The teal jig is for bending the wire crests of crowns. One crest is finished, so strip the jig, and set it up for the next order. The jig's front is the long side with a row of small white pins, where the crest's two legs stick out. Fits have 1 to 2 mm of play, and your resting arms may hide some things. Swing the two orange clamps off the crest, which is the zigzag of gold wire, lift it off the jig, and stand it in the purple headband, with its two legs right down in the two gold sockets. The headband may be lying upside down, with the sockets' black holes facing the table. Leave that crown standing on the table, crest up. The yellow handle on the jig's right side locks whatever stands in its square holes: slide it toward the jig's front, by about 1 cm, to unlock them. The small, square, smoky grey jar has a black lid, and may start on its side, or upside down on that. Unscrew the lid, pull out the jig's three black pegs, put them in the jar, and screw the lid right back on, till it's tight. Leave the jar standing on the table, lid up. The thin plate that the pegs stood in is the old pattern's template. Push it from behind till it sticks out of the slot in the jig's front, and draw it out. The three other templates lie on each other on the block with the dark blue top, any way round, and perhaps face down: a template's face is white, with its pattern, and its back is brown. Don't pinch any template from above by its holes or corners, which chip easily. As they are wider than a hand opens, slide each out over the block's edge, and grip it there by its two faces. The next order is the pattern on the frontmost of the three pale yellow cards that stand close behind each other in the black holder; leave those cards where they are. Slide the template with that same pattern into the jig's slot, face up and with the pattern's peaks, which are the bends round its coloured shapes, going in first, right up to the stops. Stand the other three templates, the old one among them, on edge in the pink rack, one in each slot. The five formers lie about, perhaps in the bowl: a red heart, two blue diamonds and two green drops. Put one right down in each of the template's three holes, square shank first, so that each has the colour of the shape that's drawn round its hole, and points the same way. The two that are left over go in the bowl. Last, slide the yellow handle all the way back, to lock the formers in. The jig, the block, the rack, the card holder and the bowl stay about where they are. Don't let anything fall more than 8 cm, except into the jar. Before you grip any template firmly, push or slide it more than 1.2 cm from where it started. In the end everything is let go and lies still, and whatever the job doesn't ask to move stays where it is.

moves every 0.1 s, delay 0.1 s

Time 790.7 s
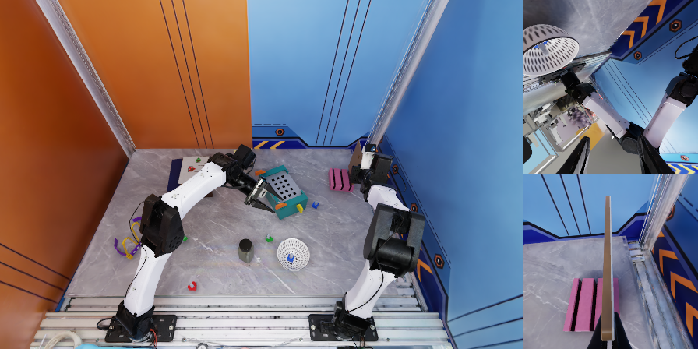C549 R599676420509552585600498491005 L517663365583535456556443560044

hold
hold
hold
hold
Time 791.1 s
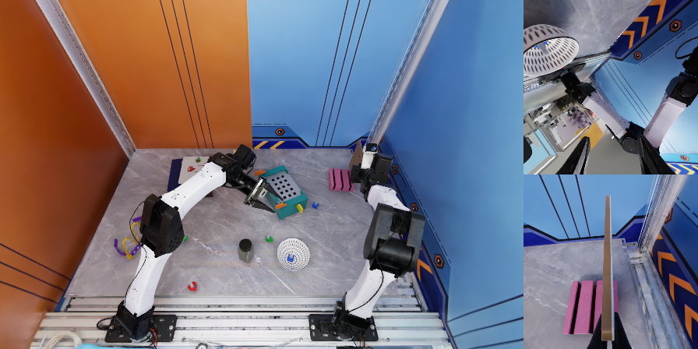C549 R599676421509551586600498490005 L517663365583535456556443560044

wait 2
R500501501501500499496
R500500502503500499496
R500503502504500499496
R499507500503500499496
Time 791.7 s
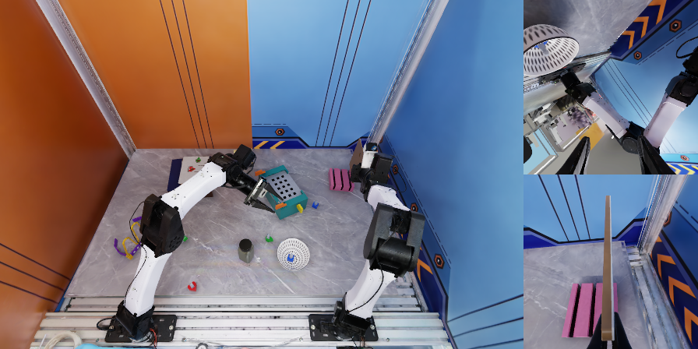C549 R600674422510547588599497490005 L517663365583535456556443560044

R498513498
R498518496500500501496
R498520496
R497520495
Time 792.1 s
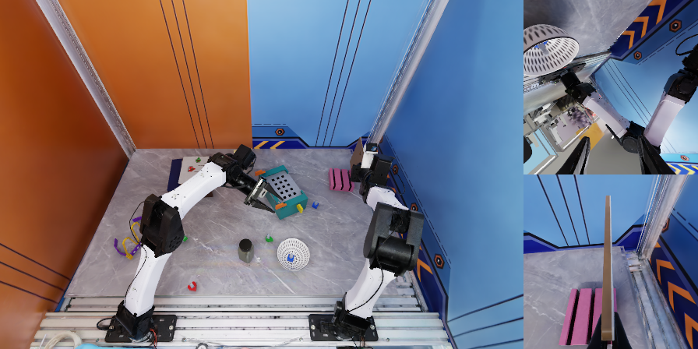C549 R600676423510545589599497490005 L517663365583535456556443560044

R497519495
R497517495
R498516496500499500496
R498516497
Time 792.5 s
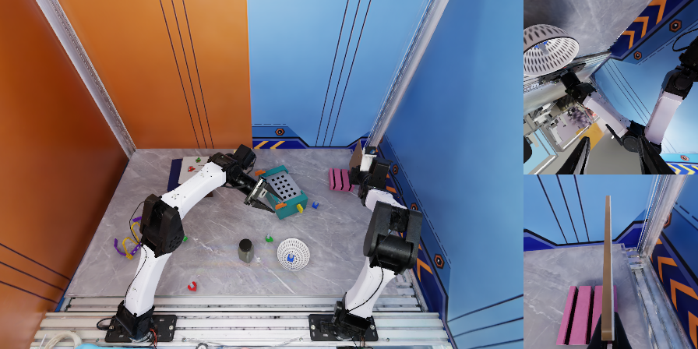C549 R600679422510544589599497490005 L517663365583535456556443560044

R498520496
R497523495
R497523494497499501496
R497523494497499501496
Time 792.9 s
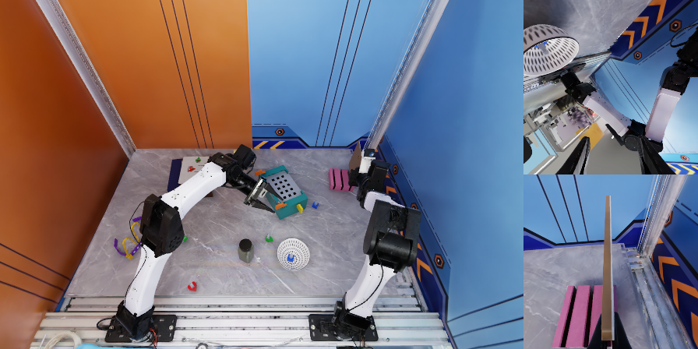C549 R600681423511542590599497490005 L517663365583535456556443560044

R497524493495499501496
R496527492494499502496
R496530490493499502496
R496533490493499502496
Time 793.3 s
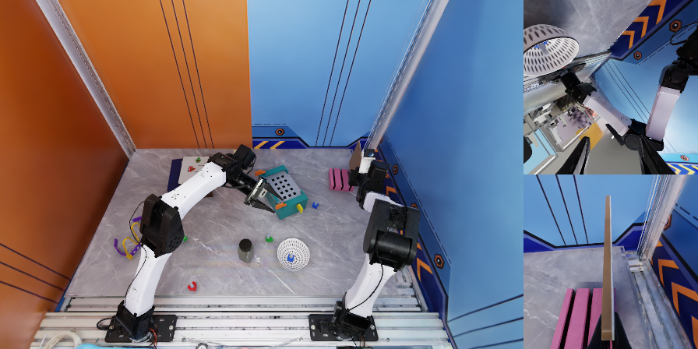C549 R600681424511540591599496490005 L517663365583535456556443560044

R495535489492499503496
R495535489491499503496
R495535488490499503496
R495535487490499503496
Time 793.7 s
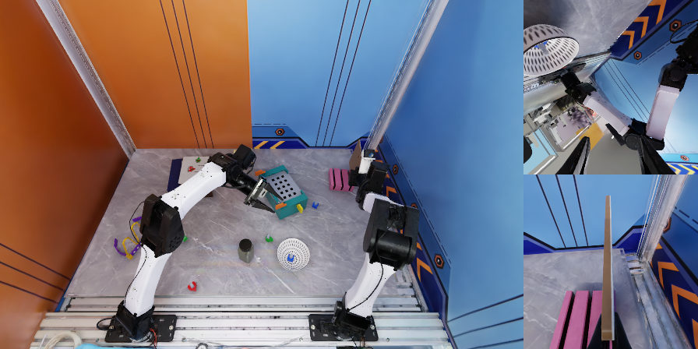C549 R600681424511539592599496490005 L517663365583535456556443560044

R495535487490499503496
R495535487490499503496
R495535488490499503496
R495534488489499503496
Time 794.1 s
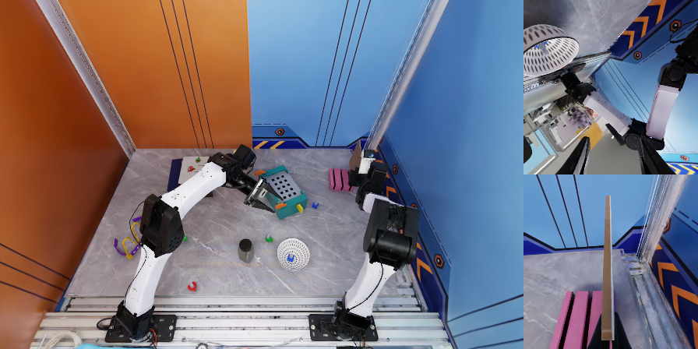C549 R600681424511538592599496490005 L517663365583535456556443560044

R495534488489500503496
R495533489489500504496
R495533489488500504496
R496533489488500504496
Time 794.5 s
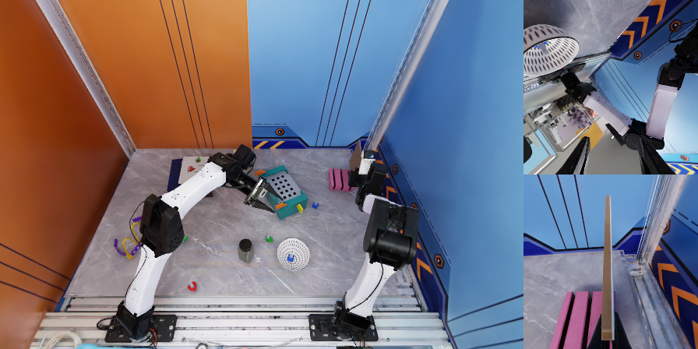C549 R600681424511537592599496490005 L517663365583535456556443560044

R496533489488500504496
R495533489488500504496
R495533489488500504496
R496532489488500504496
R496532489488500504496
R496532489488500504496
R496532489488500504496
R500500500500500500496
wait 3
R499503498497500501496
R498504496495500502496
R498503495494500502496
R498502494493500502496
R497501493492500503496
R495499492491500503496
R495498491491500503496
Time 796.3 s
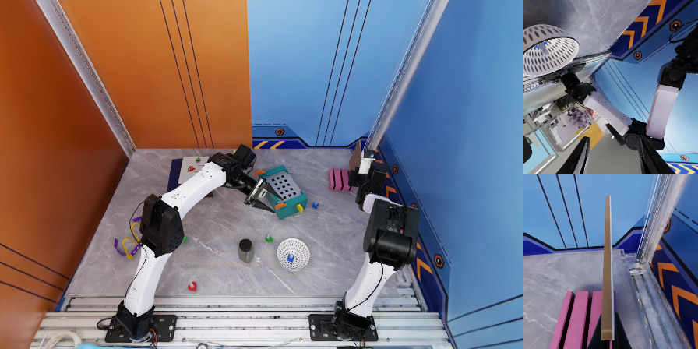C549 R600681424511538592599496490005 L517663365583535456556443560044

R495496490491500503496
R496496489492500503496
R496494489492500502496
R496490491494500502496
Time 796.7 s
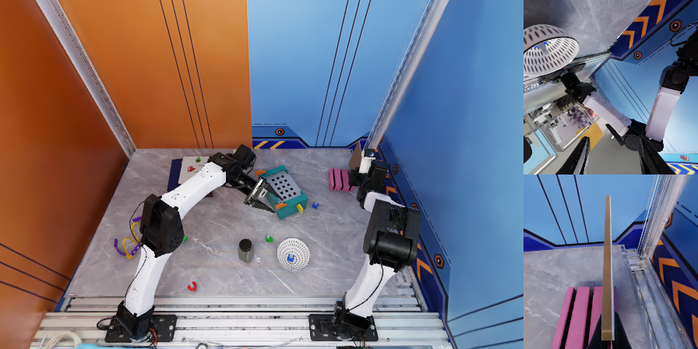C549 R600681423510543590599497490005 L517663365583535456556443560044

R497486493495500501496
R498486494497500501496
R500472501503500499496
R501461507509500497496
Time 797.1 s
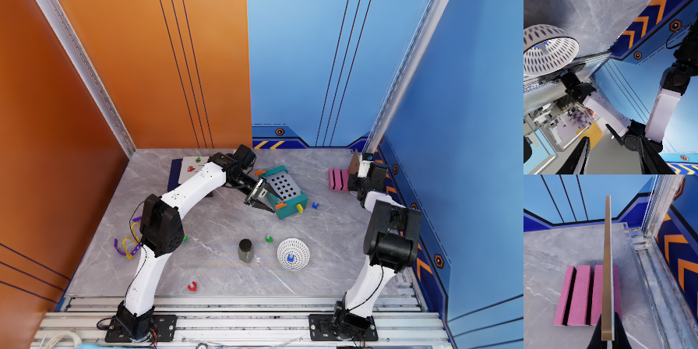C549 R599687419508554584600500490005 L517663365583535456556443560044

R501461507509500497496
R501461507509500497496
R501461507509500497496
R502461507509500497496
R503463508510500497496
R503465509510500497496
